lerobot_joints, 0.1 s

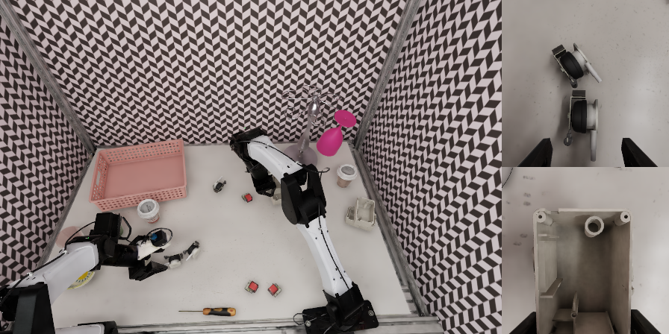R joints 23 140 130 -85 19 110, 436 -177 73, 3 -34 -94, -100 -7 -1, 71. L joints -4 76 34 -35 40 70, 218 182 63, 14 -65 -74, -98 -21 1, 55. Camera -147 -36 874, 64 -9 -76, -14 -99 0
{"right_j1.pos": 23.3, "right_j2.pos": 140.2, "right_j3.pos": 129.6, "right_j4.pos": -85.3, "right_j5.pos": 18.8, "right_j6.pos": 109.9, "right_grip.pos": 76, "left_j1.pos": -3.8, "left_j2.pos": 75.9, "left_j3.pos": 34.0, "left_j4.pos": -35.0, "left_j5.pos": 39.9, "left_j6.pos": 69.8, "left_grip.pos": 58}

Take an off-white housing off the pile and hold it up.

{"right_j1.pos": 23.3, "right_j2.pos": 140.2, "right_j3.pos": 129.6, "right_j4.pos": -85.3, "right_j5.pos": 18.8, "right_j6.pos": 109.9, "right_grip.pos": 31, "left_j1.pos": -4.6, "left_j2.pos": 80.5, "left_j3.pos": 34.3, "left_j4.pos": -31.9, "left_j5.pos": 40.1, "left_j6.pos": 71.3, "left_grip.pos": 57}
